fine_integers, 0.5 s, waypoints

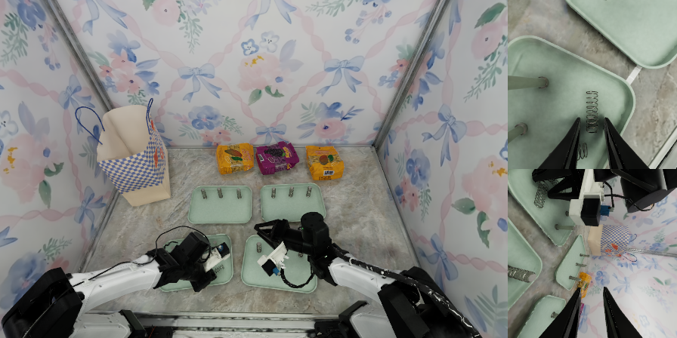R 261 -61 153, 43 87 -25, 7 24 97, 31. L 182 104 21, 20 -35 -92, -85 -52 1, 32. Camera -103 -56 878, 64 1 -76, -3 -100 -3
26103,-6080,15282,4737,22192,16994,3057,18177,10420,2064,25194,-14055,5171,3206

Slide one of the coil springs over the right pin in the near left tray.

26097,-6076,15283,4883,22205,17070,3054,18325,10279,2118,25202,-14099,5316,2845
